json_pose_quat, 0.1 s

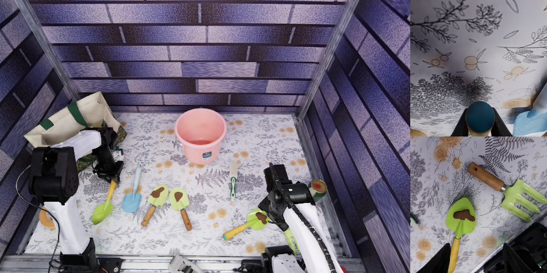R 145 -316 124, 18 -15 -97, -75 -67 -3, 60. L 315 300 31, -22 -3 -98, -7 -100 5, 24. Camera -142 -85 881, 64 1 -77, 1 -100 0
{"right": {"position": [0.145, -0.316, 0.124], "rotation": [0.033, 0.906, -0.407, 0.114], "gripper": 0.060}, "left": {"position": [0.315, 0.300, 0.031], "rotation": [0.021, 0.993, -0.037, -0.110], "gripper": 0.024}}

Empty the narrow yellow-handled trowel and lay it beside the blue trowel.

{"right": {"position": [0.145, -0.315, 0.124]}, "left": {"position": [0.307, 0.309, 0.020], "rotation": [0.000, 0.991, -0.034, -0.128], "gripper": 0.000}}
